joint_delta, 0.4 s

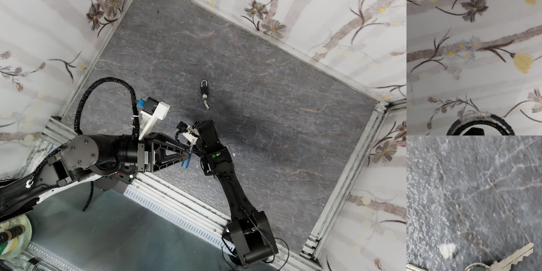R joints 50 116 70 -15 -18 -28, 256 84 20, 6 55 -83, 99 -12 -1, 28. L joints -35 52 58 -3 29 -79, 206 55 432, 43 -90 4, -24 -7 97, 37. Camera 234 31 920, 5 2 -100, 48 -87 1

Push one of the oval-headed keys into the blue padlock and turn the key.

R505466566346539564501 L500500500500500500488
